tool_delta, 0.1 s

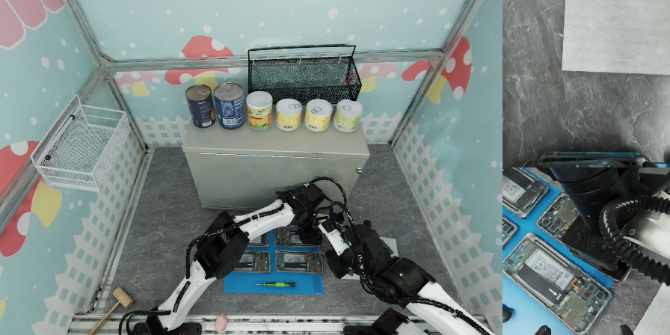R 202 753 293, -37 75 55, 83 0 55, 40. L 207 876 398, 49 87 -2, -3 0 -100, 57. Camera 908, -2 78 62, 100 3 0

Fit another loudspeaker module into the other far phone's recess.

R500500500500500500499 L499498501500501500496
